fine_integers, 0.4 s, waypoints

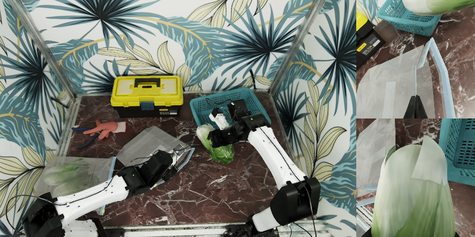R 319 -159 206, 19 47 -86, 38 -85 -38, 61. L 260 10 178, 65 -43 -63, -70 -66 -27, 1. Camera -97 2 996, 56 -2 -83, -3 -100 1
31859,-15875,20582,-26230,-4577,-3872,6087,25951,1013,17830,24568,-12470,12971,131

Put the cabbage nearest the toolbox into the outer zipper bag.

24808,-13715,21843,-25077,-6160,-3362,5519,26009,1034,17824,24517,-12642,13040,0
